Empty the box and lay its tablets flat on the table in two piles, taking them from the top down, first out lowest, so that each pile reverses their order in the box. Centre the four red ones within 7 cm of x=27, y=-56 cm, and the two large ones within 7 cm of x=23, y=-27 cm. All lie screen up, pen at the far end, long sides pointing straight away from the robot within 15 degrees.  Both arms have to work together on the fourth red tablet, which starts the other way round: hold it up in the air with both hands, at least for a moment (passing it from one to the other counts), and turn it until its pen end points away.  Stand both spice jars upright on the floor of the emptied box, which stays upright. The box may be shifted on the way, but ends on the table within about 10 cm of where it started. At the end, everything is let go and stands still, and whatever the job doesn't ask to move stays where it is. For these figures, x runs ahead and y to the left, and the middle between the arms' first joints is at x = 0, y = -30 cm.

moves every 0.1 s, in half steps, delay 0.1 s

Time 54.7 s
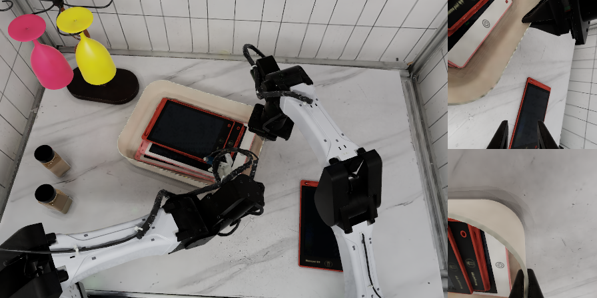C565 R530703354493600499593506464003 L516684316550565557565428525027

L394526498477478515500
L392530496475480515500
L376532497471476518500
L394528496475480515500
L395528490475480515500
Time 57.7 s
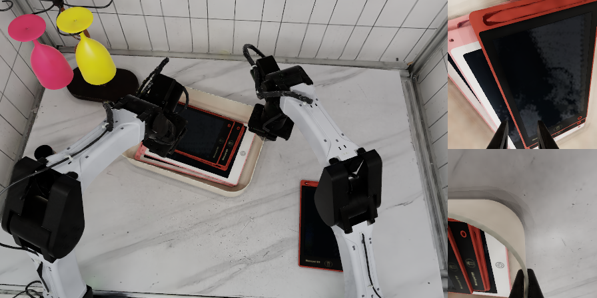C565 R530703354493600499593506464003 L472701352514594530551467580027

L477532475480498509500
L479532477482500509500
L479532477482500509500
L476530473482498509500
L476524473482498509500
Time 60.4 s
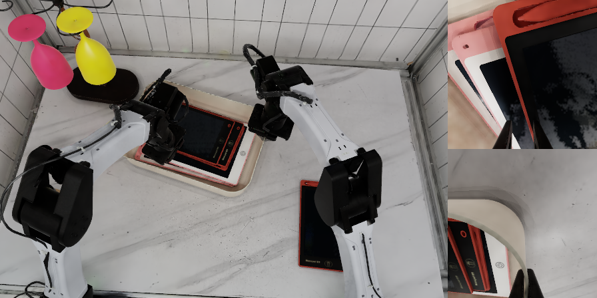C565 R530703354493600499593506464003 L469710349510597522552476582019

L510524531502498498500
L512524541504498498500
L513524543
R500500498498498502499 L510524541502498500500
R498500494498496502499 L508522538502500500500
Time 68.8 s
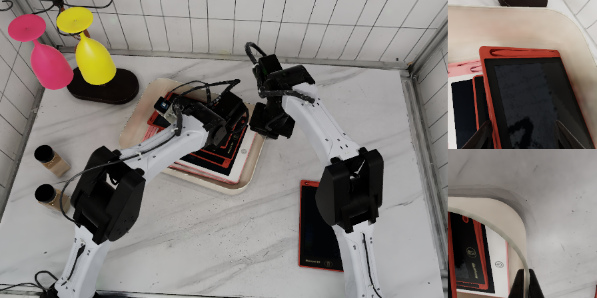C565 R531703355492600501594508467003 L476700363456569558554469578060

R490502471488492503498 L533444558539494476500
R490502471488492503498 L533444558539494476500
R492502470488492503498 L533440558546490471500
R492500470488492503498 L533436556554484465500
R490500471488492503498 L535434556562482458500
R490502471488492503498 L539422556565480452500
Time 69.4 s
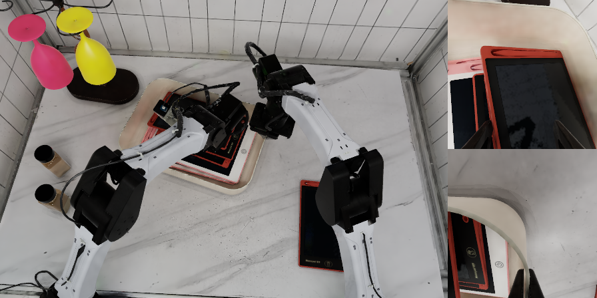C565 R531703355492600501594508467003 L476703362456568560549462579060

R490502471488492503498 L539410558567482448500
R490502471488492503498 L539402558567482446500
R492502474490494501498 L539398556567484444500
R493502476490496501498 L539398556567484444500
R495502480492502500498 L533402548561488446500
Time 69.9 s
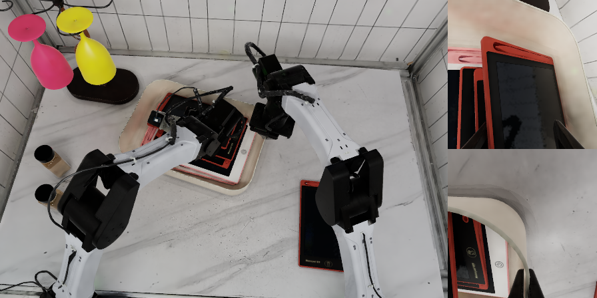C565 R530703354492600500595507471003 L477699365463561570534439572060

R499502490494510500498 L526412537555490453500
R508500506500518500498 L513428523546496463500
R515500513502522500499 L507436518540498468500
R515502515502524498499 L499448518531498476500
R515500515502524498499 L499450520525500483500
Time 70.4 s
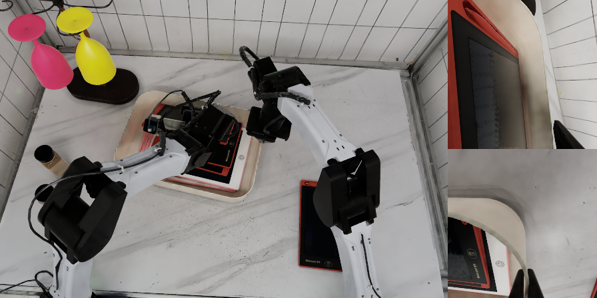C565 R528703352492600497596507475003 L478696365471553579522423560060

R517500515504526498499 L501452524521500487500
R517500517504526498499 L495458522518500491500
R517502519504526498499 L493460522516500491500
R517500519504528498499 L491464521514498493500
R517502519504528498499 L491466521512498493500
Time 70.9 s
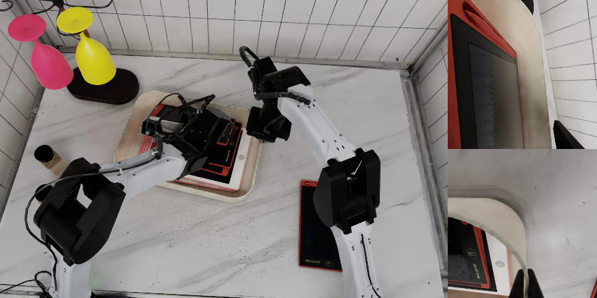C565 R528703352492600497596507474003 L477697366472551581521421557060

R517502519504526498499 L491466521512498493500
R517500519504526498499 L491466519512498493500
R517502519504526498499 L493466518510498493500
R517500519504524498499 L493466516510498493500
R515500517504522498499 L495466516510498493500
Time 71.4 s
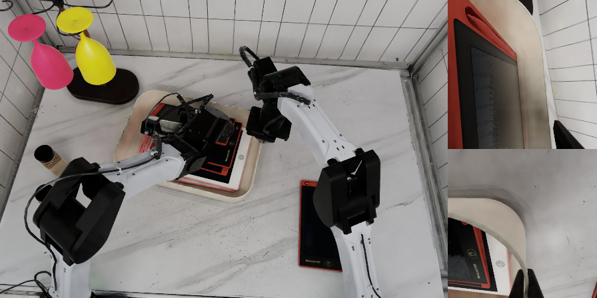C565 R528703352492600497596507472003 L476697367471551581521421557060

R511500517504520498499 L499466514510500493500
R511502517506518498499 L505470510510500493500
R511502517506514498499 L508476506506502496500
R509504516506510498499 L508488502
R505504512506506498499 L506498498
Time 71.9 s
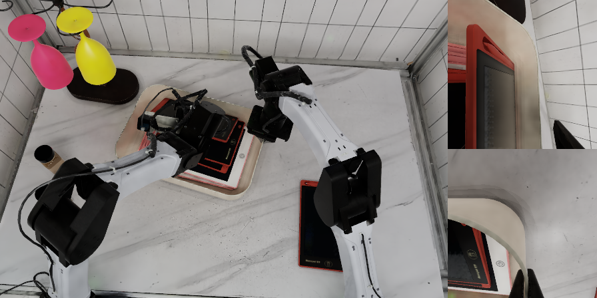C565 R529703352492600497593506465003 L475693369472548583519418554060

R503502512 L506500498
R501504510 L504500498
R501504510
R501502510
R501500510
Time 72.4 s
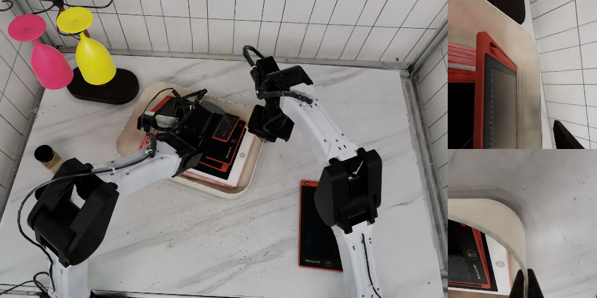C565 R529703352492600497593507464003 L475693369472548583519418554060

R500500508
R500500506
R500498506 L500508496500500500460
R500498504 L497514490500500500460
R500498504 L495522486500500500460
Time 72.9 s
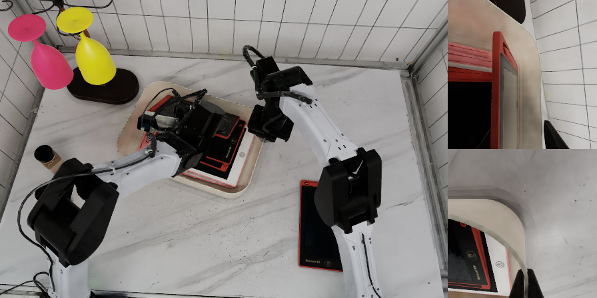C565 R529704353492600498593507464003 L475693369472548583519418554021

R500498504 L493528480500500500479
R500498504 L495528480502498500494
L497522484
L497520486
L497518486
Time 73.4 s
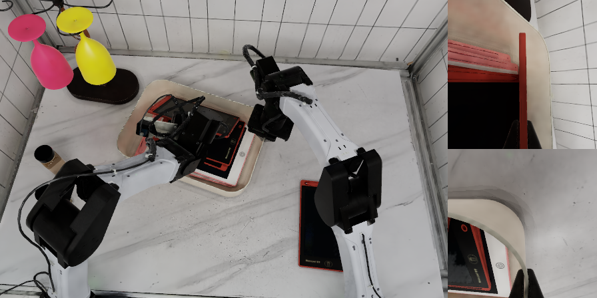C565 R530704353492600499593507463003 L474696366473548584519417553005

L497486486508498498496
L495456482516498495496
L486416465527500490496
L477382453539502486496
L479388441539510486496
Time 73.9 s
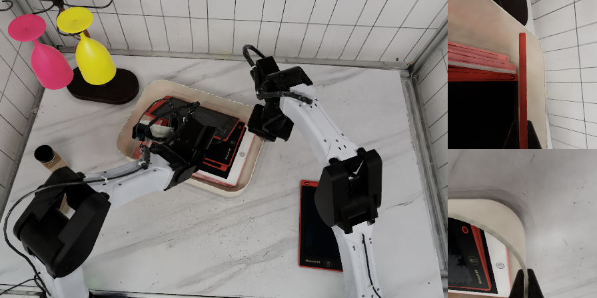C565 R530704353492600499593507463003 L472686359477541588517412545005

L486410437537516486496
L496438436529520488496
L514466431521528491496
L530476428517534489496
L536482434515534489496
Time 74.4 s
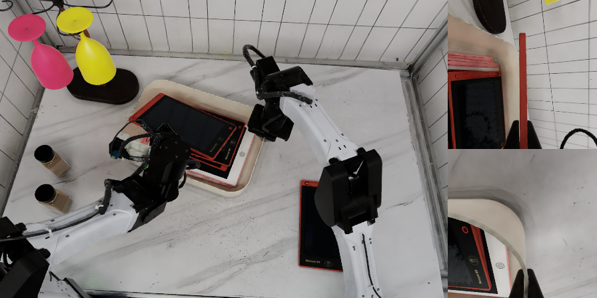C565 R530704354492600499593507463003 L469677345491530595518407532005

L546484437513538489496
L554486437511544489496
L549488451510536491496
L559488454508540492496
L569490454506544492496
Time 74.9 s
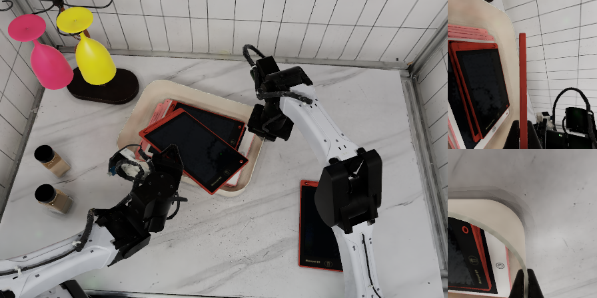C565 R530704354492600499593507463003 L477676332517527595522405523005

L579496443504552492496
L583494439504556492496
L585492439504558492496
L584492437504558492496
L586492435504560492496
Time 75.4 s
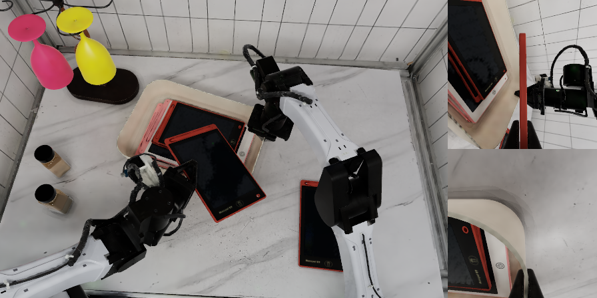C565 R530704354492600499593507463003 L489676322544528585528405517005

L586492433504560492496
L588490431504560492496
L590490431506560492496
L569492450506544492496
L576500464504536492496
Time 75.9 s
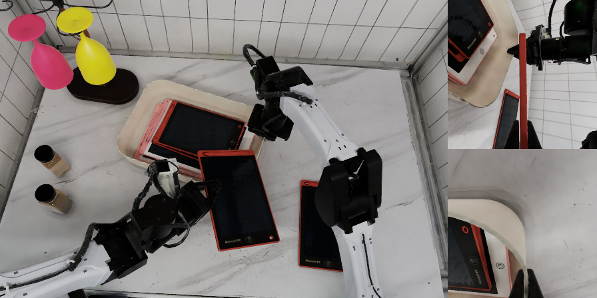C565 R530703354492600500593507463003 L503678311571529564532406508005

L585502473504530494496
L601504476504530494496
L581490483505524490496
L580488493507518488496
L582496499507514490496
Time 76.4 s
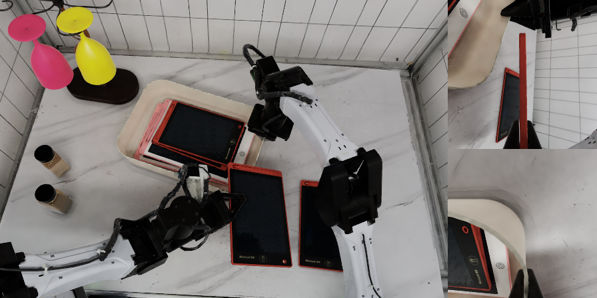C565 R530703354492600500593507463003 L514682307578533553536407505005

L598506500508512492496
L580502499506510492496
L578502501506508492496
L580504505506506492496
L595512507506508494496
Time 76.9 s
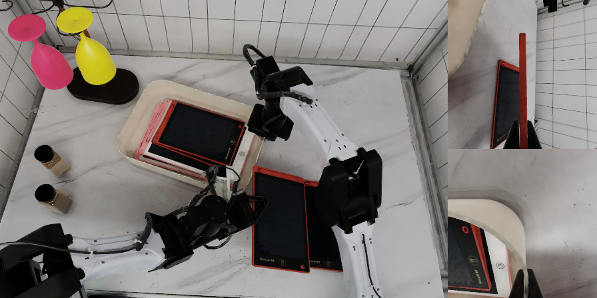C565 R530703354492600500593507463003 L531687307581534547538408501005

L574512504506506494496
L572516504506506496496
L576518504504506496496
L592524505504506496496
L572524502504506498496
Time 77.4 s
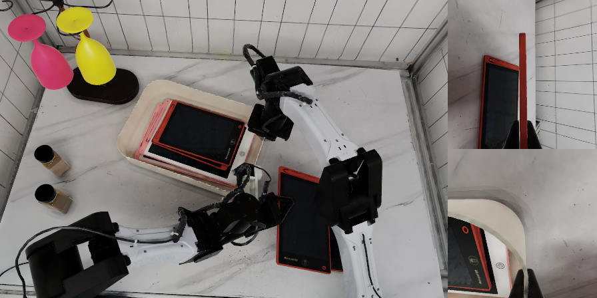C565 R530703354492600500593507463003 L545690308583534544539408498005

L562536502
L556542507502502500496
L559544509
L548540505500502500496
L536534504
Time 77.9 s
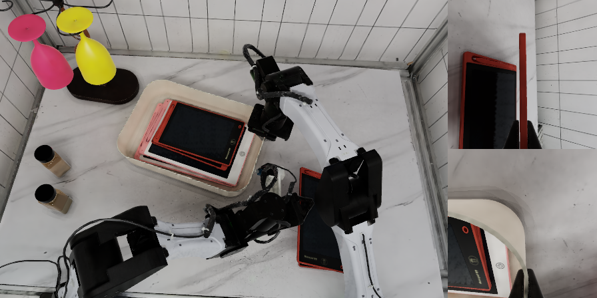C565 R530703354492600500593507463003 L555697309583536542541409497005

L530530506
L528530506
L526532504
L522530503
L522526503
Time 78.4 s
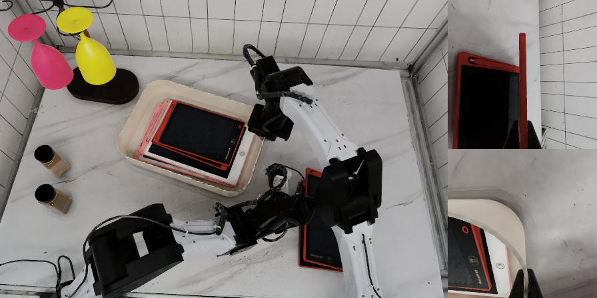C565 R530703354493600500593507463003 L559701311583537542542409497005

L522524503
L524524503
L520520501
L516514499
L512510499502500494496
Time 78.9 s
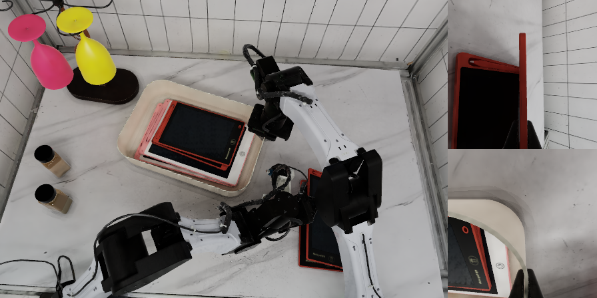C565 R530703354493600500593507464003 L560703311583537542542409497005

L512508497502500494496
L512508497502500494496
L512508499502500494496
L512508499502500494496
L508504500
L504502498
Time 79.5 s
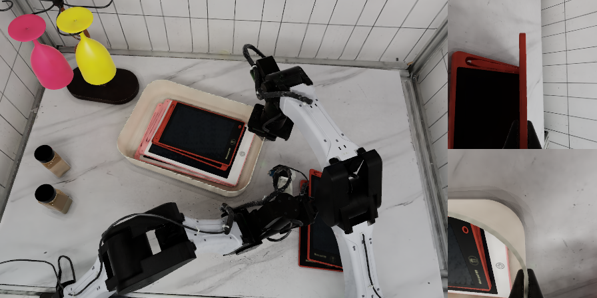C565 R530703354493600500593507464003 L562704311584535542540408496005

hold
hold
hold
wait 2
L488514501501500516524
L480530499504500534524
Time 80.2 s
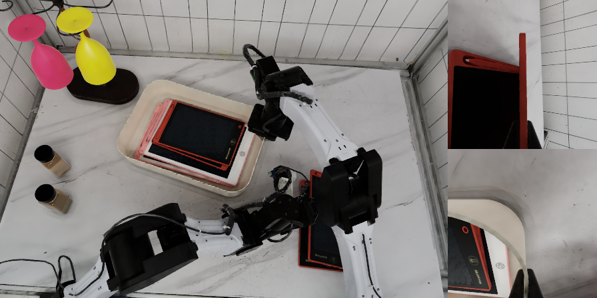C565 R530703354493600500593507464003 L562704311584535542540408496010

L470544496505500548517
L460550494507502558500
L440542496507502550500
L422530499504502536500
L410494495503498524500
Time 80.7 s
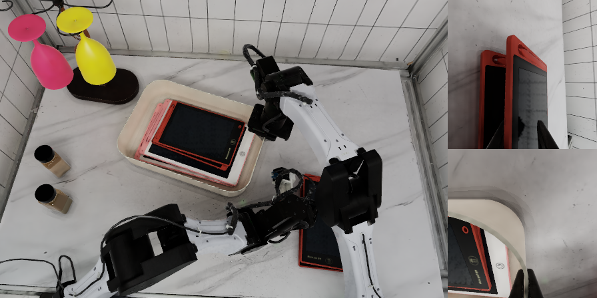C565 R530703354493600500593507464003 L557712310574552543560420494027

L409460489501494516500
L409418487499482514500
L409392483497474514500
L397414492493470518500
L388452499487472523500
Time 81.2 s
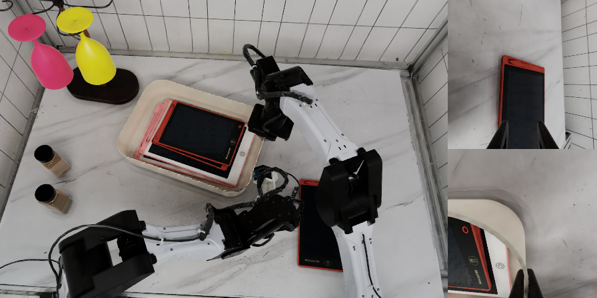C565 R530703354493600500593507464003 L544691308569551552560420499027

L378496507482474531500
L392526506482480533500
L389524513482478529500
L383516513482478527500
L373506513479476523500
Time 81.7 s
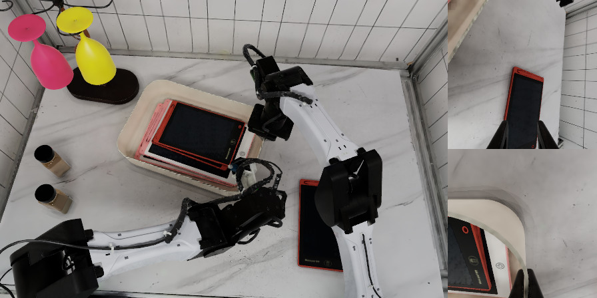C565 R530703354493600500593507464003 L529687311558560555565425513027

L392504508483480521500
L392512506481480519500
L388526503477480521500
L372532505475478521500
L392528500477482517500
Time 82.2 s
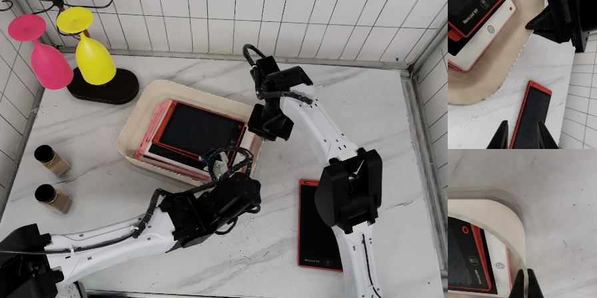C565 R530703354493600500593507464003 L515685316549566558565429526027

L396524496477484515500
L395526492475484515500
L382528495471482516500
L397526492475484515500
L399526488473484516500
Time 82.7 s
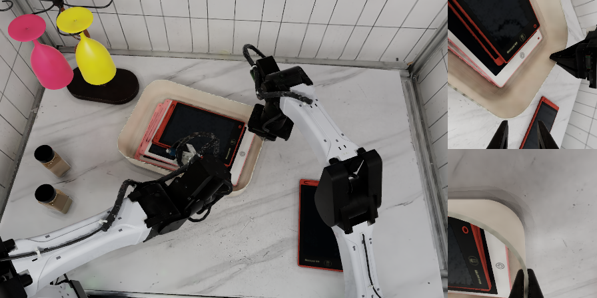C565 R530703354493600500593507464003 L498684322539571558561433542027

L395530484471484516500
L383530485469482514500
L397526482473486514500
L403526478471486514500
L401528478469486514500
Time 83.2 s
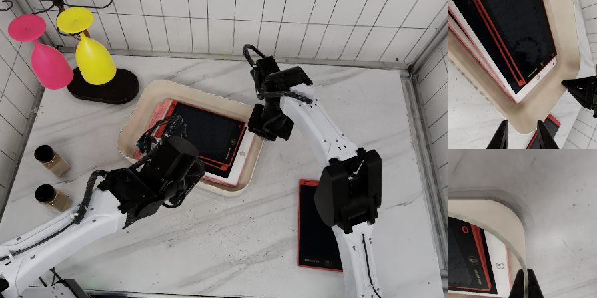C565 R530703354493600500593507464003 L483684325531577555556438555027

L391526480467484512500
L407520479473486512500
L419516489471490512500
L424516502469490512500
L419518517467488512500
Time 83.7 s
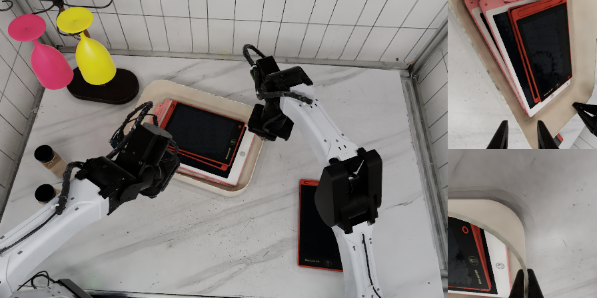C565 R530703354493600500593507464003 L470684330523583551550445567027

L445536525463494514500
L481546525461502514500
L506548532461506514500
L503538514467506512500
L498550504467506512500
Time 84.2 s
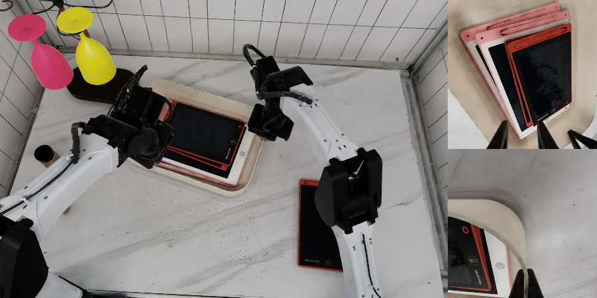C565 R530703354493600500593507464003 L468689346517589542548456576027

L494560496467504512500
L492568502467504512500
L487560491469504512500
L483552481473504510500
L483544475477502509500
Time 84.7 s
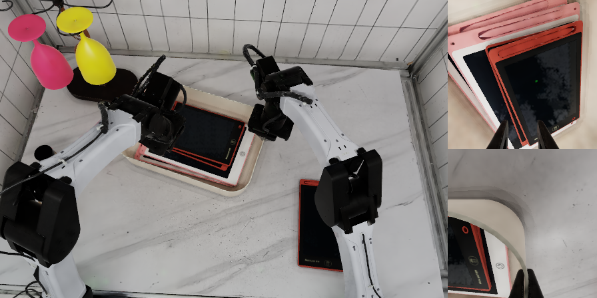C565 R530703354493600500593507464003 L471698353514593533550465579027

L483544475476502507500
L481544475476502507500
L481538475478502507500
L481532475480502507500
L483528477482502507500
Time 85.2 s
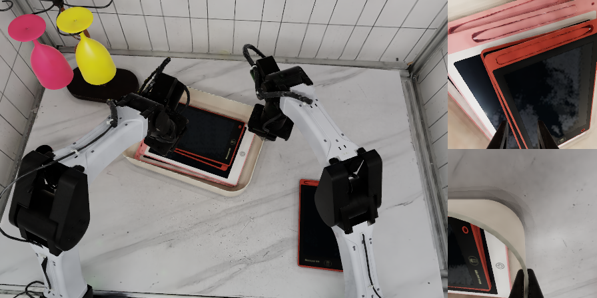C565 R530703354493600500593507464003 L472703354513595529551468580027

L483530477482502507500
L483530477480502507500
L483528475480502507500
L480522471482502507500
L478518467482502507500
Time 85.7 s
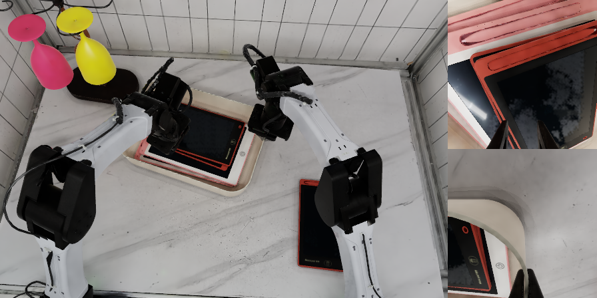C565 R530703354493600500593507464003 L472706356512595529551469580027

L478516465482502505500
L478516465482502505500
L478516465482502507500
L478516465482502507500
L480514467484502507500
L482514469484502505500
L489512475488502505500
